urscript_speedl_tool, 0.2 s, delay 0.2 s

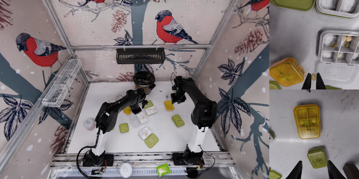R 328 764 501, 1 100 -2, 100 -1 7, 42. L -4 831 455, 1 100 6, 49 5 -87, 7. Camera 887, -1 76 65, 100 1 0

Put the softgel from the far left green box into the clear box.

speedl(in_tool([0.000, 0.000, 0.000, 0.00, 0.00, 0.00]), a=5) # right
rq_move(138) # right
speedl(in_tool([0.067, 0.100, 0.034, -0.04, -0.02, 0.13]), a=5) # left
rq_move(248) # left
